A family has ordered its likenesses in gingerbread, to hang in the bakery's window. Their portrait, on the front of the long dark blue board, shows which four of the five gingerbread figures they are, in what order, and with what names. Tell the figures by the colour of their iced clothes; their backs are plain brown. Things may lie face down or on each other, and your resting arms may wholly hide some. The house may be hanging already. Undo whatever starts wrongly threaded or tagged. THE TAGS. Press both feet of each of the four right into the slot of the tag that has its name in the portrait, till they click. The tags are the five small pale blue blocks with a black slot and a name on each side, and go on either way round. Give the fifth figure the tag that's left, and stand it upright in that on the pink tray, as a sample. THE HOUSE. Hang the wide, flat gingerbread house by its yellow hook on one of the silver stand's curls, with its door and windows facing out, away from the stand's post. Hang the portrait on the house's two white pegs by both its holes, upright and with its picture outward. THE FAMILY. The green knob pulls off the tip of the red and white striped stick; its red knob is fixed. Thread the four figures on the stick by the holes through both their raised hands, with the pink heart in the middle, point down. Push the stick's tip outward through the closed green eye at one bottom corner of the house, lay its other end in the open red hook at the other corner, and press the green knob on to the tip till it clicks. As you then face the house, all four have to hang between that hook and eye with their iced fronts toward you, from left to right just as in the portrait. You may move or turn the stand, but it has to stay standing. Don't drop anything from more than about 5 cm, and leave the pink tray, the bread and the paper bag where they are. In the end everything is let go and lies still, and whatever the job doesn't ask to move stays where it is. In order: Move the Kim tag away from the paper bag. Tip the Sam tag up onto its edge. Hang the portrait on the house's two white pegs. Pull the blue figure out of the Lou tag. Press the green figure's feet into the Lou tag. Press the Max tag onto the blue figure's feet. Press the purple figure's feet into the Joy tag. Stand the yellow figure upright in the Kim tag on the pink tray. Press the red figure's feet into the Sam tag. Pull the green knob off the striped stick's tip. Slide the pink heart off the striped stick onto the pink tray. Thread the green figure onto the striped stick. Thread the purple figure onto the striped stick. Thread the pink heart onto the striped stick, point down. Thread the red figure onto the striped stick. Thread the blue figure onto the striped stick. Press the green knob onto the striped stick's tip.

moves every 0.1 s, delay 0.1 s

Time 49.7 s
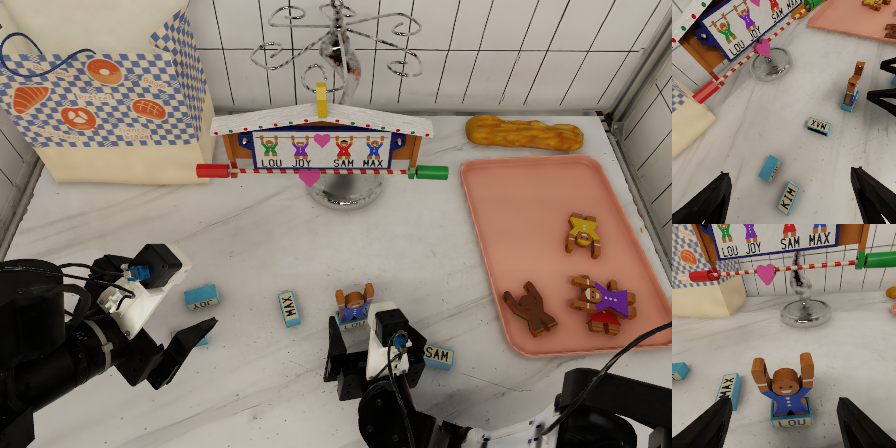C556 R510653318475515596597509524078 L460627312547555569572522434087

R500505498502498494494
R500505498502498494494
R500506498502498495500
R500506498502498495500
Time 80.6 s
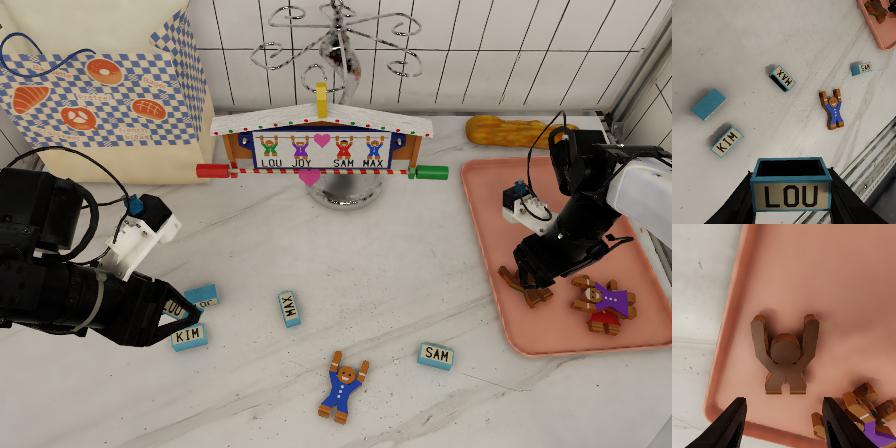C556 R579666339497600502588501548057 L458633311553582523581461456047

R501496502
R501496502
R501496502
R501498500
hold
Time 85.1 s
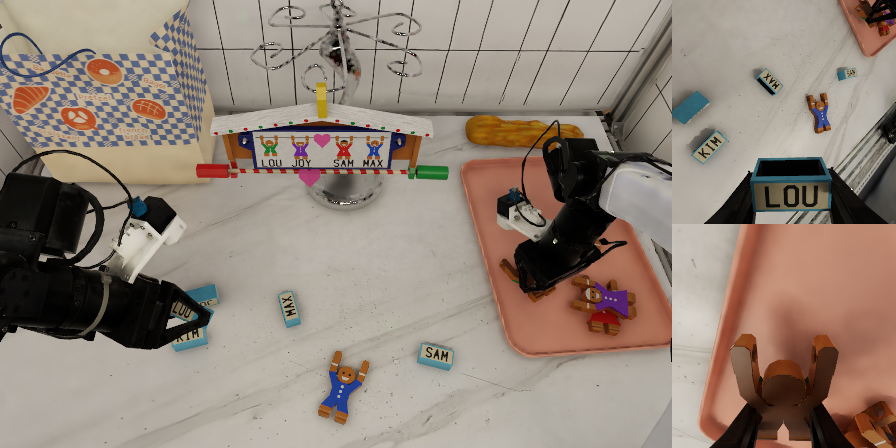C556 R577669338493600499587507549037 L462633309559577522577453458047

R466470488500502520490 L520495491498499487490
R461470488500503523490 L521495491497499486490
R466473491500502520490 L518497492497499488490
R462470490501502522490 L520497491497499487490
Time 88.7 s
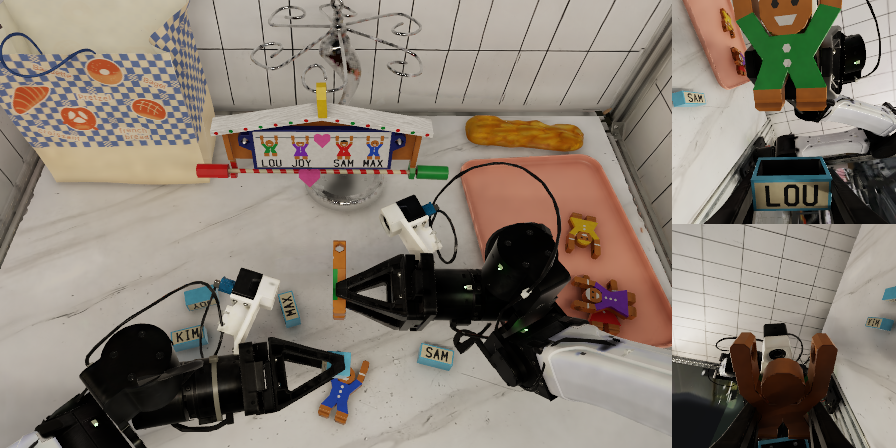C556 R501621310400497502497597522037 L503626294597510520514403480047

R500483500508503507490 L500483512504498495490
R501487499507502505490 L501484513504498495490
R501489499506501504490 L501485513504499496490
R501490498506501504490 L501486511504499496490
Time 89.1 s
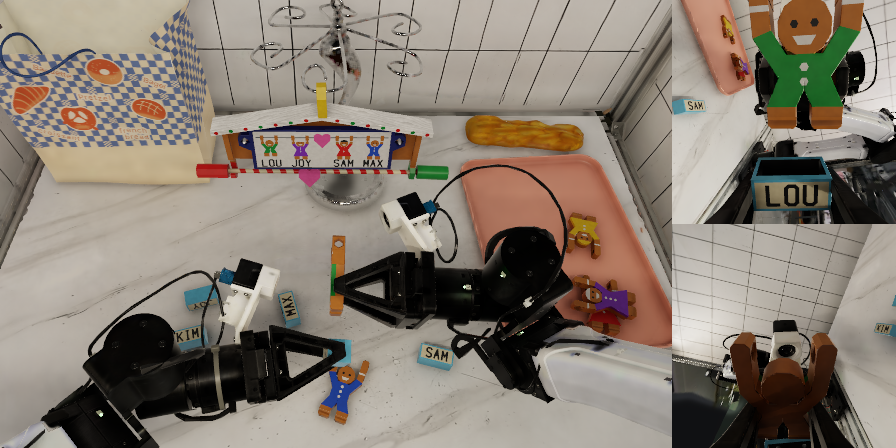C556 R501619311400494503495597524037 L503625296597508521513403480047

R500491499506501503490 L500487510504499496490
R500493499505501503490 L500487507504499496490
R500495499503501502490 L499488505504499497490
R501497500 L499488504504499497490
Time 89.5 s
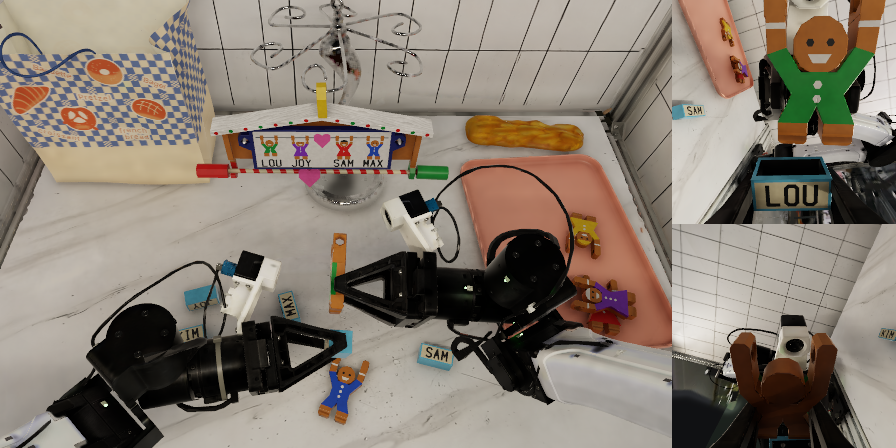C556 R501617310400491504493596528037 L504624298598508521512403480047

L499489504504499497490
L499490504504498497490
L499491503504498497490
L499491503504498498490
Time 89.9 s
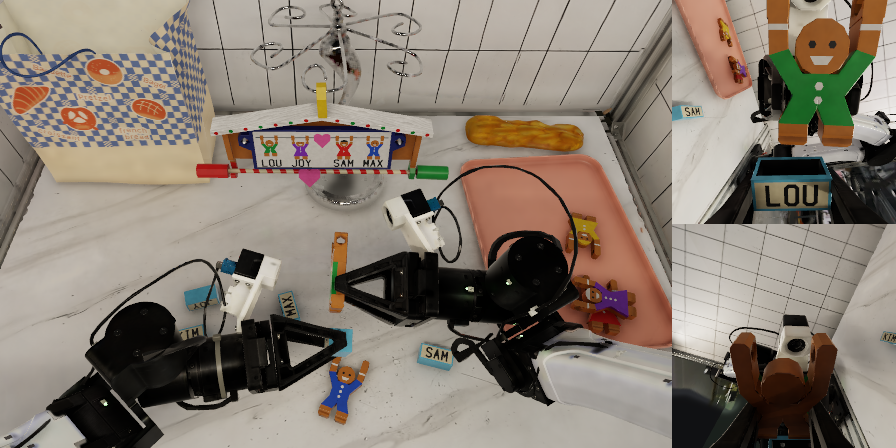C556 R501617310401490504492595529037 L504623298598507521511403479047

L499493503503498498490
L499495502
L499496502
L499498501
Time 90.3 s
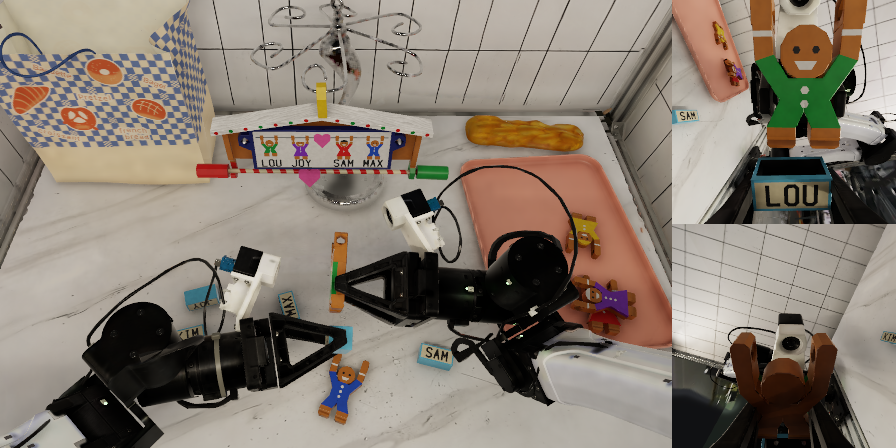C556 R501617310401490504492595529037 L504622299598505521510403477047

L500499501
hold
hold
hold
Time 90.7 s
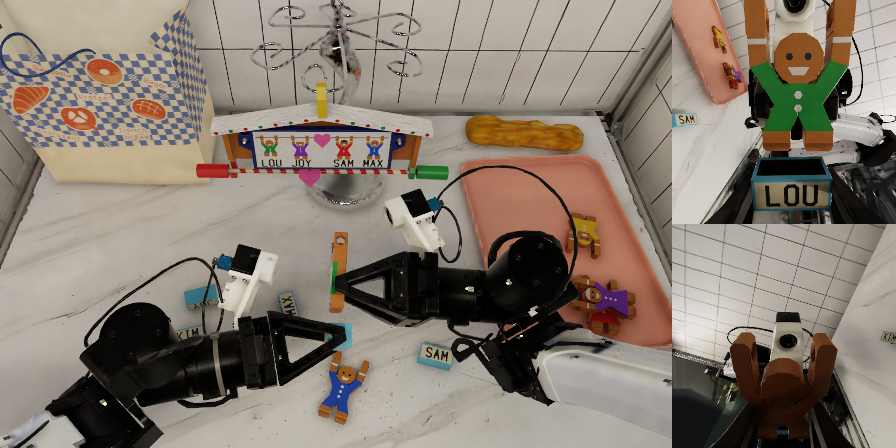C556 R501617310401490504492595529037 L503621299597504522509403476047

hold
L500500501
L500499503
L499496506501500501490
L499495509
L499498509
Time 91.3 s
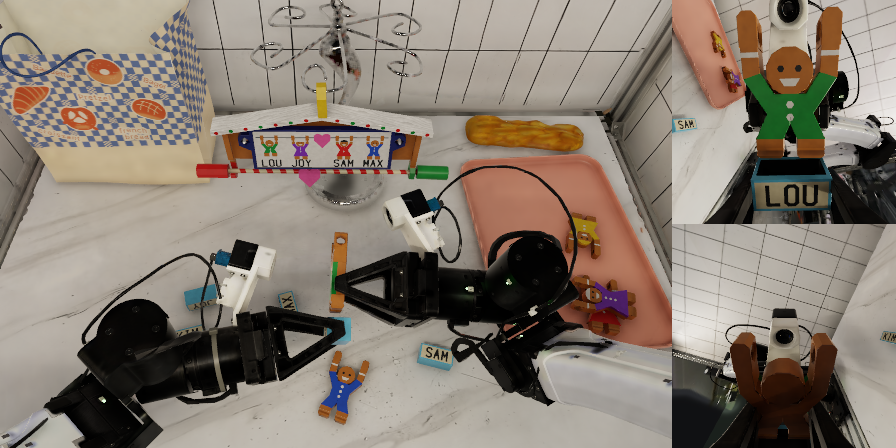C556 R501617310401491504492595529037 L503619301597503524509404475047

L500503507
L501507505498501503490
L501507505498501503490
R499500498 L501507504498500502490
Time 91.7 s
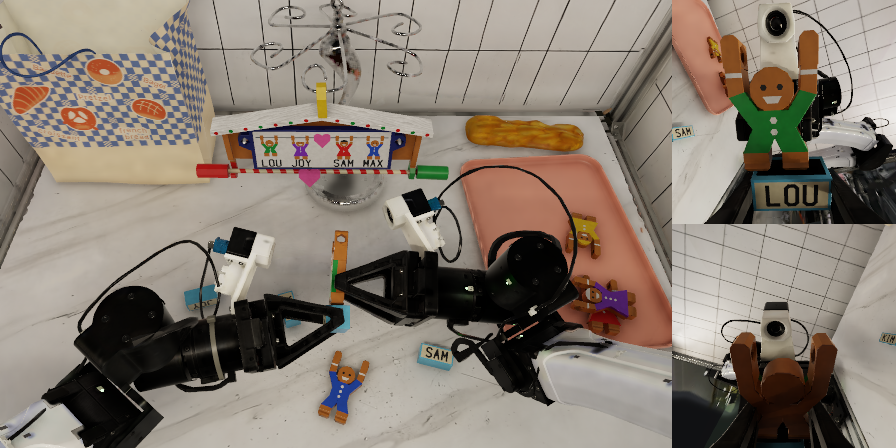C556 R501617311401490505492595529037 L503617302597502523508404473047

R499499498 L501507503497500502490
L501507503498500502490
L500506503
L500506503
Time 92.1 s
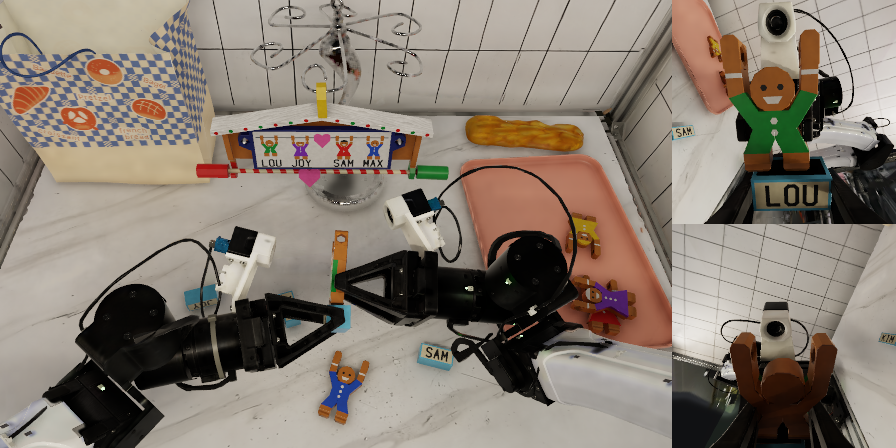C556 R501617311401491505493596528037 L503617303597503523509404473047

L500505503
R500498498 L500505503
R500498498 L500504502
R500498499 L499502502
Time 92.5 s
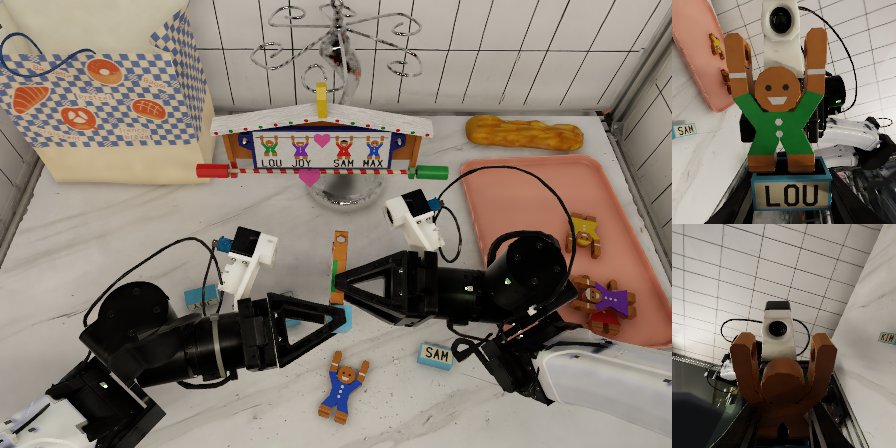C556 R501617311401491505493596528037 L503619303598504522510404475047

hold
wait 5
L501499501
L501499502
L500498506
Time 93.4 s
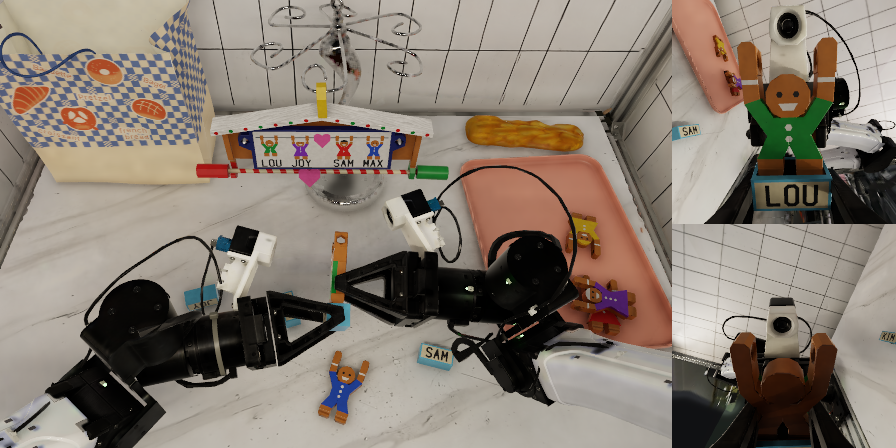C556 R501617311401491505492596528037 L503619304597504523510404475047

L500497510500500498490
L500497510
R499500498 L500496510
R498500496 L499496511
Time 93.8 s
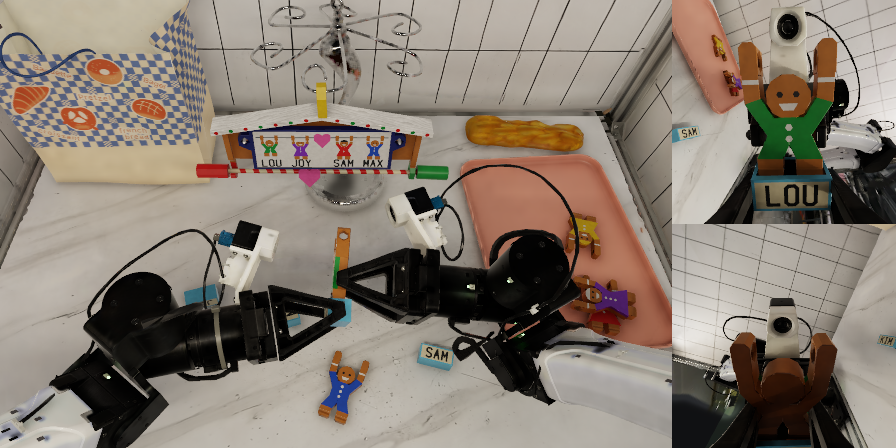C556 R501617312401491507493596528037 L503619305598504521510404475047

R498500495 L499495513
R498500495501497500490 L499495513500498498490
R498501494501496499490 L499495514500498497490
R498501493501496499490 L499494515501497497490
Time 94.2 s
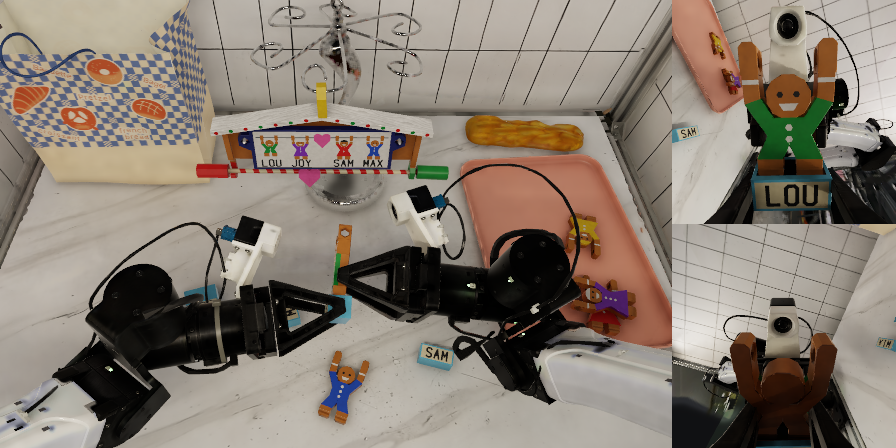C556 R502616313401490508493596528037 L503619306598504519509404474047

R498501493501496499490 L499495514500496497490
R498502492500496499490 L498495513500495498490
R497502491500496499490 L498495513499495498490
R497502491500496499490 L498496513499495498490
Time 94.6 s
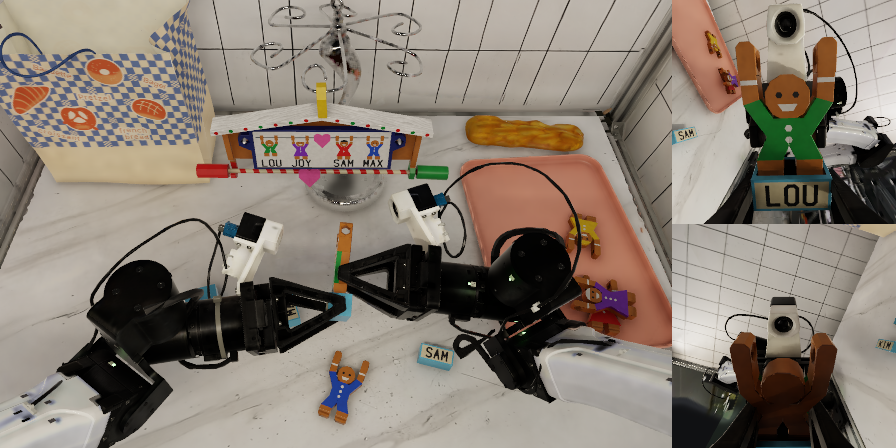C556 R502616313401490509493596529037 L503618306598503517508404474047

R497502492500496499490 L498496513499495498490
R498502492500496499490 L498495513500494498490
R498502492501496499490 L498495513500494498490
R498501492501496500490 L498495513500494498490
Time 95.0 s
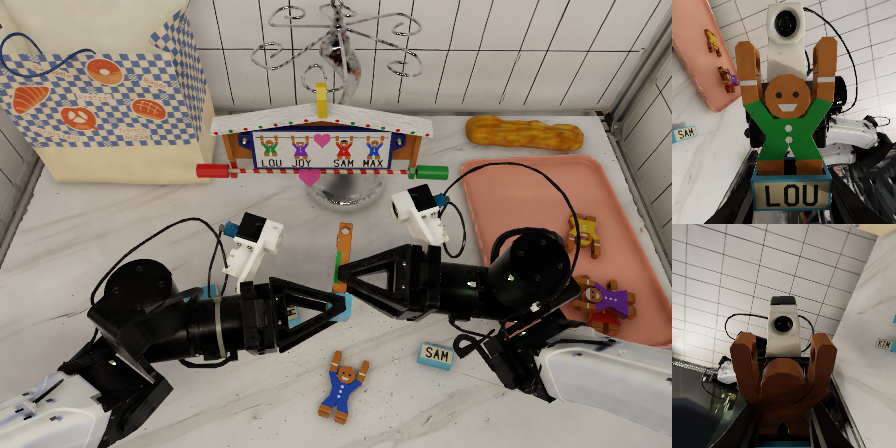C556 R502616313401490509493596528037 L503618306599503516507404474048

R498501492501496500490 L498495513500494498490
R498501492501496500490 L498495513500494498490
R498501492501496500490 L498495513500494498490
R498501492501496500490 L498495513500494498490
R498501492501496500490 L498495513500494498490
R498501492501496500490 L498496510500494498490
R498501492501496500490 L498497508500494498490
R498501492501496500490 L498499502499494498490
R498501492501496500490 L499501496499494498490
R498502492501496499490 L498502495499494498490
R498501493500497500490 L498502496499494498490
R499501496 L498500503500495498490
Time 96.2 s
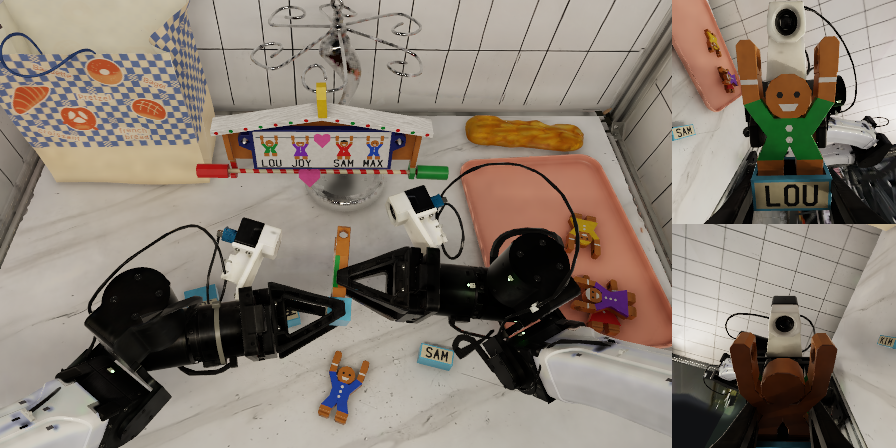C556 R501616312401491506493595529037 L503619305598502518507403475047

R499501498 L498498509500496499490
R499501499 L498498509500496499490
R500502499 L499497511500497499490
R500502499 L499496513500497499490
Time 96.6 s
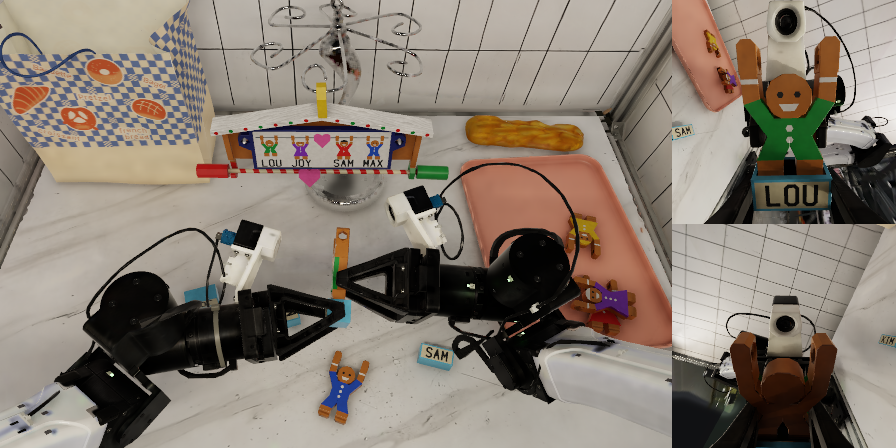C556 R501616311401490505492595529037 L503618304598502518507404475047

R499502499 L499495516501496499490
R499502498 L499495516501496499490
R499502497 L499494517501495499490
R499502496 L499493518501495499490
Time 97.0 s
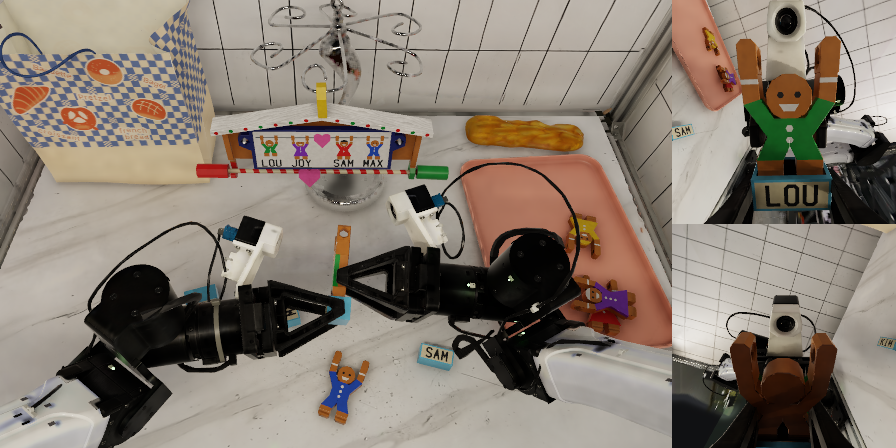C556 R501616312401490507493595529037 L503618305599502516506403475048

R499502495 L499493517501494499490
R499502494500497499490 L499494516501494499490
R498503493500497499490 L499494515501493499490
R498503493499497499490 L499494515502493499490
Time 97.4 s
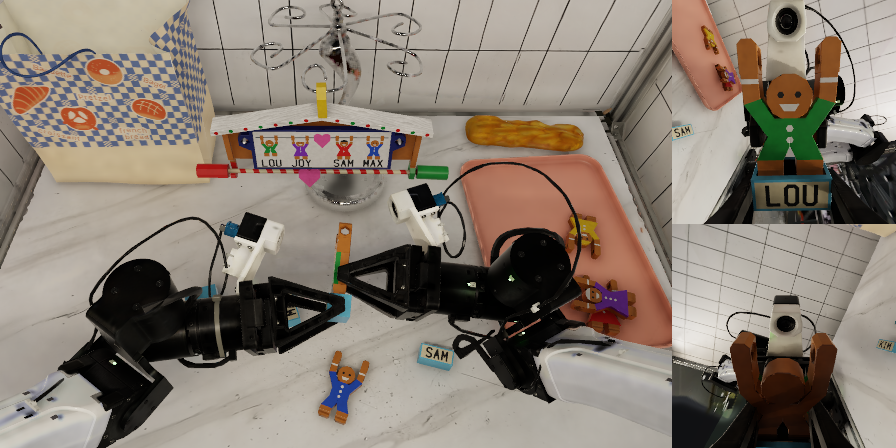C556 R502616313401490508493595530037 L503618306599502515506403475048

R498503493499497499490 L499494515502493499490
R498503493499497499490 L499494515501493499490
R498503493499497499490 L499494515502493499490
R498503493499497499490 L499494515502493499490
R498503493499497499490 L499494515502493499490
R498503493499497499490 L499494515501493499490
R498503493499497499490 L499494515501493499490
R498503493499497499490 L499494515502493499490
R498503493499497499490 L499494515502493499490
R498503493499497499490 L499495513501493498490
R498503493499497499490 L499496510501493498490
R498503493499497499490 L499498505501493498490
R498503493499496499490 L499501500500493498490
R498503493499496499490 L499503496500492498490
R498503494499497499490 L498504494499493498490
R499502496 L498502501500494498490
R499502499 L498500508500495499490
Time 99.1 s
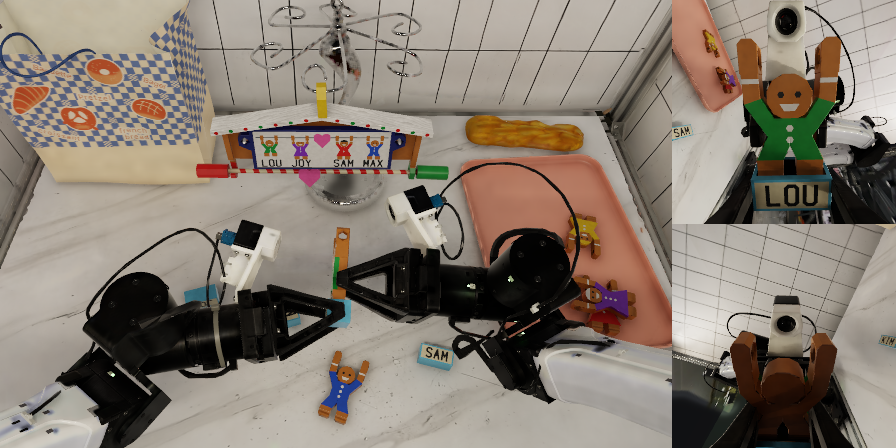C556 R501616311401490505492595530037 L503618304598501518506403475048

R500502500 L499498513500496499490
R500502500 L500497515501497499490
L500496515501497499490
R499501498 L499494516501496499490
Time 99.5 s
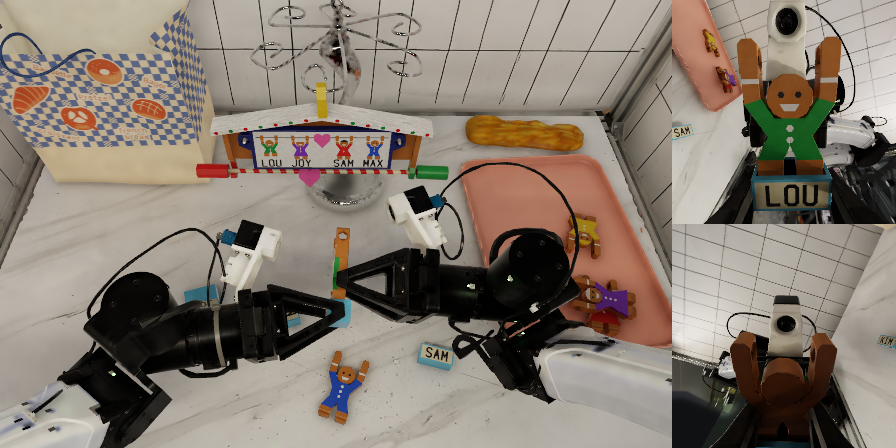C556 R501616312401491506493595530037 L503619305598501518506403475048

R499501497 L499493517501495499490
R499501496 L499492519502495499490
R499501495 L499492519502495499490
R498501494499497500490 L499491519502494499490
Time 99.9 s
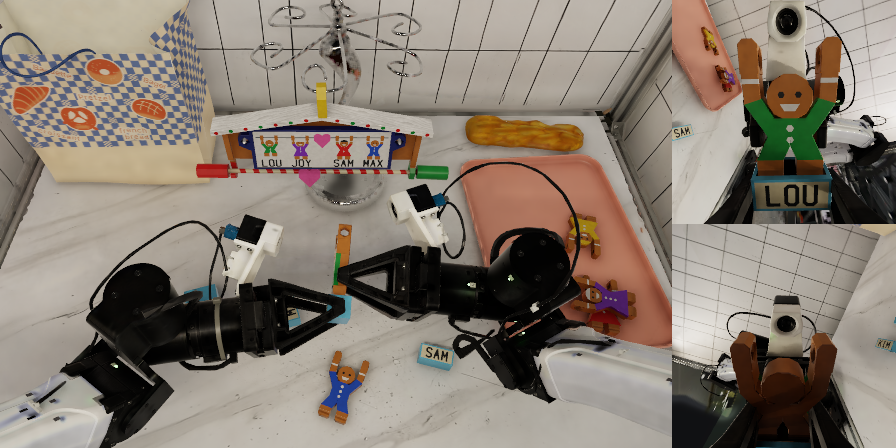C556 R502616313401490508493595530037 L503618306599501516505403475048

R498502493499496500490 L499490520502493499490
R498502492499496499490 L499491520502493498490
R498503492499496499490 L499492519502492498490
R497504491498495499490 L498492518502492498490
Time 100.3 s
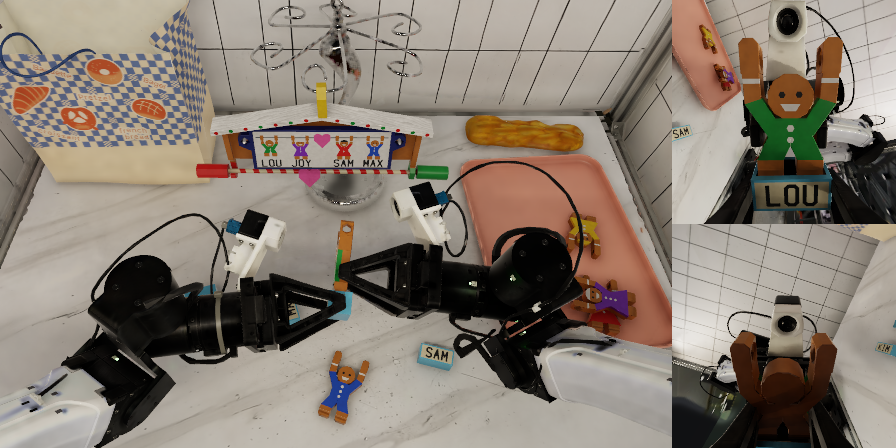C556 R502616314401490509493595531037 L504618307599502514505403475048

R497503490498495499490 L498492518502492498490
R497503490498495499490 L498492518502492498490
R497504490498495499490 L498492518502492498490
R497503490499495499490 L498492518502492498490
R497503490499495499490 L498492518502491498490
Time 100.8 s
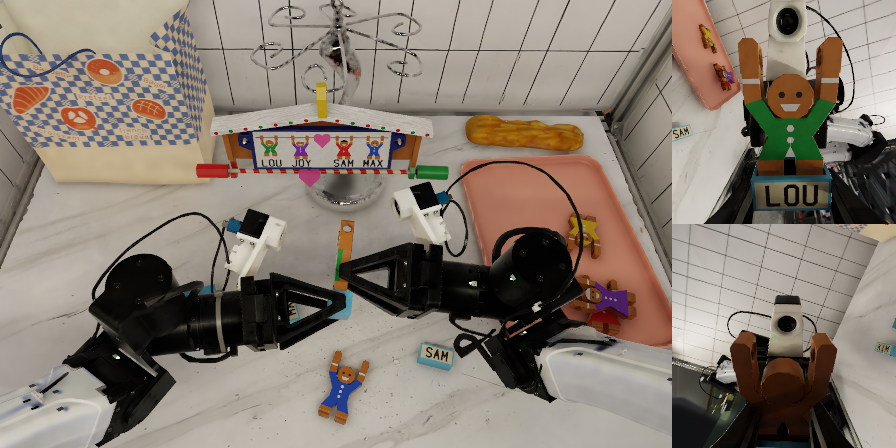C556 R502616314401490510493595530037 L504618307599502514505403475048

R497503490498495499490 L498492518503491498490
R497503490498495499490 L498492518502491498490
R497503490498495499490 L498492518502491498490
R497503490499495499490 L498492518502491498490
R497504490498495499490 L498492518502491498490
R497503490498495499490 L498493515502491498490
R497503490498495499490 L498494513502491498490
R497503490498495499490 L498496508502491498490
R497503490498495499490 L498498502502491498490
R497503491498495499490 L498500497501491498490
R497504491498495499490 L497502493501491498490
R498503493498496499490 L497504491500493499490
R499503496 L498505491500494499490
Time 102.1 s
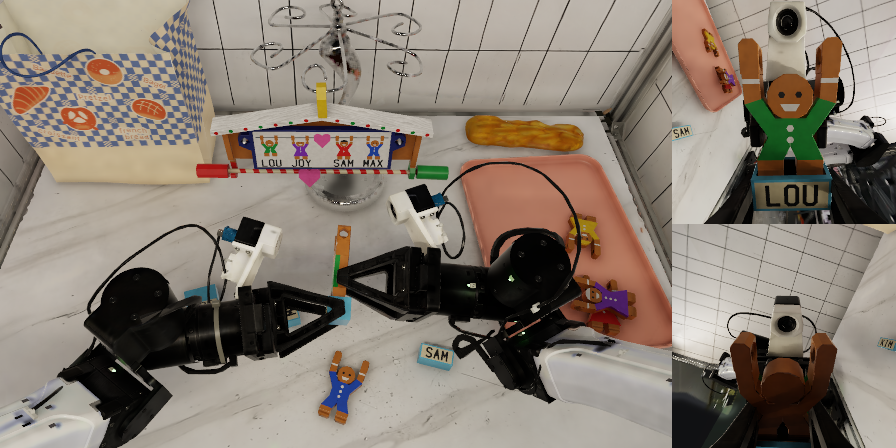C556 R501616311401490505492595530037 L503618304598501519506403475048

R500503499 L498505492500496499490
R500502502 L499506492499497499490
R501502504498503500490 L499507491
R501502505498503500490 L499508489
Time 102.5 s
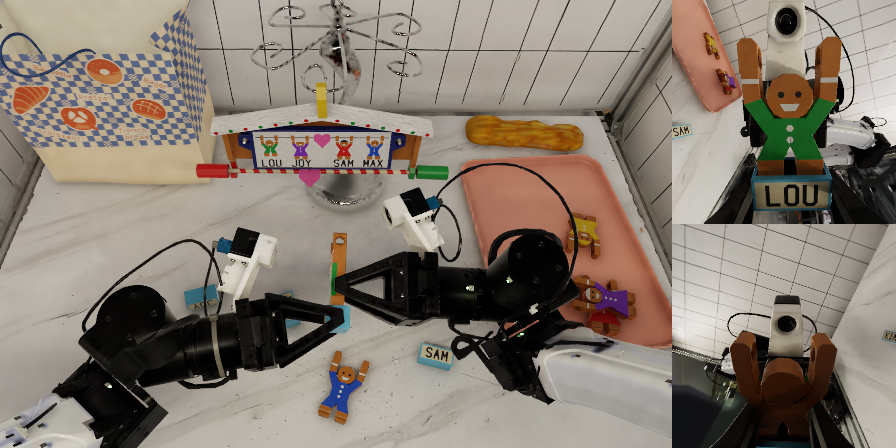C556 R501616310400491502492595530037 L503618303598500522506404474048

R501501505498503500490 L499507490
R502500506499503500490 L499506493
R502500507499504500490 L500505495
R502500507499504500490 L500505495
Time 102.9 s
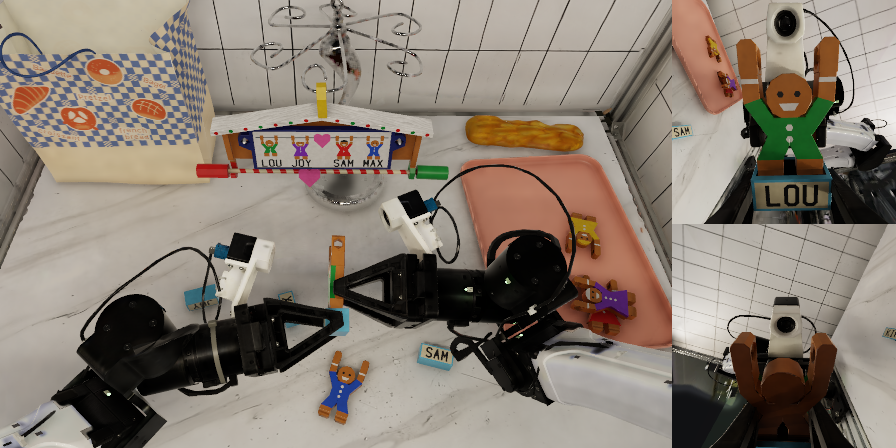C556 R500617309400491501492595529037 L503619302597500523506404474048

R502500506499503500490 L500505495
R502500506500503500490 L500505495
R502500506500503500490 L500505495
R502500505 L500505495
R502500505 L500505495
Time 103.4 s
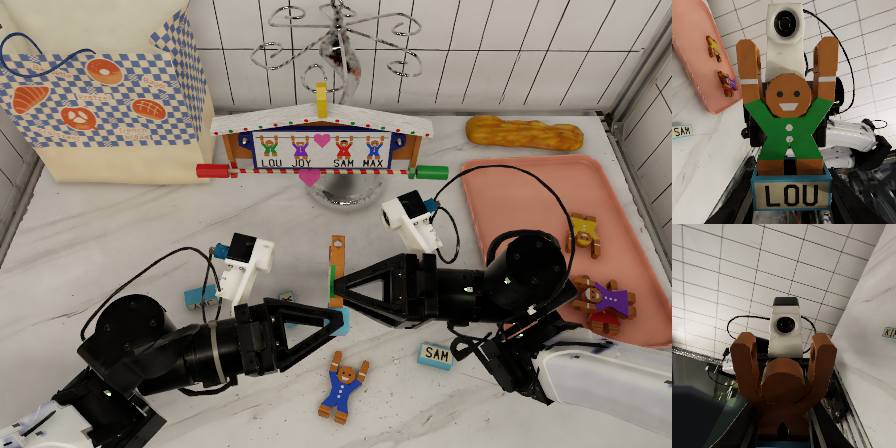C556 R500617309400491502492596528037 L503619302597500524506403475048

R502499504 L500504495
R502499504 L500503496
R501499503 L500501497
R501499502 L500500498
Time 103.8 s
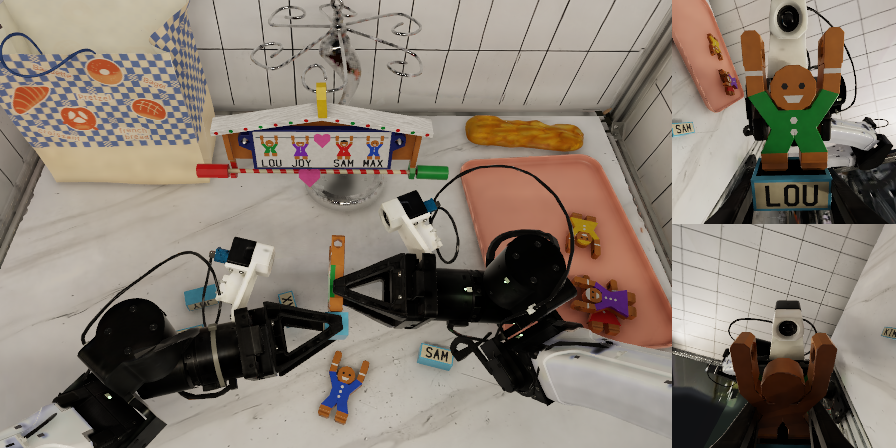C556 R500617310400491502492596528037 L503620302597500523506403475048

hold
hold
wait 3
L499500500
L498499501499499500490
